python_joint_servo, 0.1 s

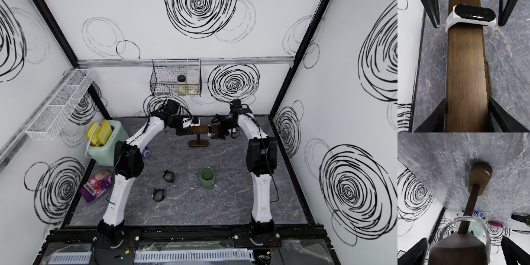R joints 5 129 116 -54 -43 97, 505 -139 147, 22 70 -68, -95 1 -31, 91. L joints -25 140 133 -48 30 63, 511 -19 145, 25 -66 -71, -95 0 -33, 46. Camera -137 -53 882, 65 -1 -76, -2 -100 0
right.servo_j([0.086, 2.257, 2.021, -0.935, -0.751, 1.697])
right.gripper.move(0.091)
left.servo_j([-0.439, 2.439, 2.323, -0.840, 0.520, 1.097])
left.gripper.move(0.046)

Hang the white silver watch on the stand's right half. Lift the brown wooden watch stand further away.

right.servo_j([0.037, 2.283, 2.065, -0.992, -0.778, 1.629])
right.gripper.move(0.092)
left.gripper.move(0.000)
